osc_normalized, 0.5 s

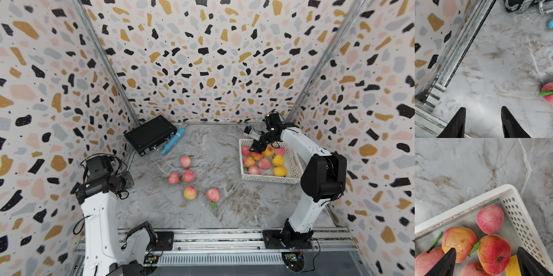R 437 -216 133, 30 33 -90, 85 -52 9, 71. L 199 421 175, 42 24 -87, 51 -86 1, 40. Camera -57 65 790, 64 -2 -77, -1 -100 2

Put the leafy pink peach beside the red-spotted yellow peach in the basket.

[-0.320, 0.261, 0.040, -0.132, 0.085, 0.092, -0.80, 0.000, 0.000, 0.000, 0.000, 0.000, 0.000, 0.15]
